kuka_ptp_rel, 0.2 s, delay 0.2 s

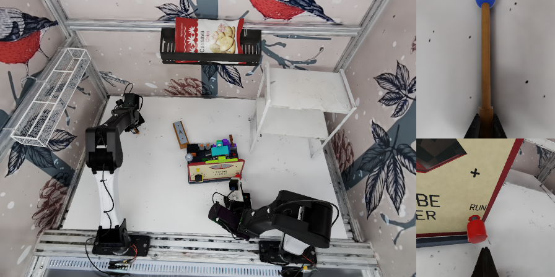R joints 70 95 22 15 73 40, 231 -137 56, 94 -18 -28, -10 -95 28, 0. L joints 4 136 104 -31 -17 -32, 550 389 15, 40 34 -85, 64 -77 0, 13. Camera -108 -19 932, 54 2 -84, 4 -100 0

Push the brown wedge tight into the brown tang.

L: PTP_REL {A1 0.03, A2 -0.85, A3 1.36, A4 -2.16, A5 0.01, A6 0.04}
L: GRIP(0.0)
